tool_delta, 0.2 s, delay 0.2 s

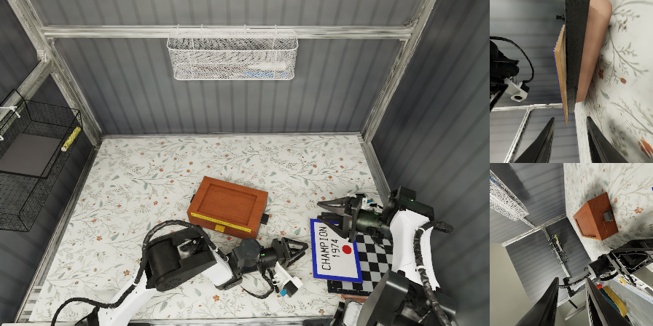R 200 650 371, -85 29 44, 5 88 -48, 40. L 168 821 337, 97 6 25, -6 100 -2, 46. Camera 882, 0 77 63, 100 0 0

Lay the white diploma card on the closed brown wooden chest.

R500500500500500500501 L502491524504499499499
